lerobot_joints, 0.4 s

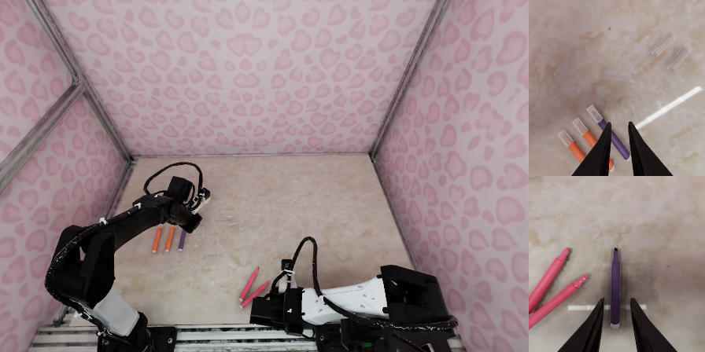R joints 82 77 33 -42 35 81, 123 -123 40, 57 -2 -82, -1 -100 1, 36. L joints -17 97 62 -34 1 21, 360 193 67, 34 -11 -94, -59 -80 -12, 25. Camera -114 -58 881, 64 0 -77, -2 -100 -1
{"right_j1.pos": 82.4, "right_j2.pos": 76.7, "right_j3.pos": 32.9, "right_j4.pos": -41.6, "right_j5.pos": 35.0, "right_j6.pos": 80.9, "right_grip.pos": 39, "left_j1.pos": -16.8, "left_j2.pos": 97.1, "left_j3.pos": 62.2, "left_j4.pos": -33.8, "left_j5.pos": 0.5, "left_j6.pos": 21.3, "left_grip.pos": 26}

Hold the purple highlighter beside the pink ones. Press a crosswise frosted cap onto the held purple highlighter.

{"right_j1.pos": 82.4, "right_j2.pos": 76.7, "right_j3.pos": 32.9, "right_j4.pos": -41.6, "right_j5.pos": 35.0, "right_j6.pos": 80.9, "right_grip.pos": 39, "left_j1.pos": -29.0, "left_j2.pos": 124.3, "left_j3.pos": 99.5, "left_j4.pos": -59.7, "left_j5.pos": 5.0, "left_j6.pos": 44.4, "left_grip.pos": 27}
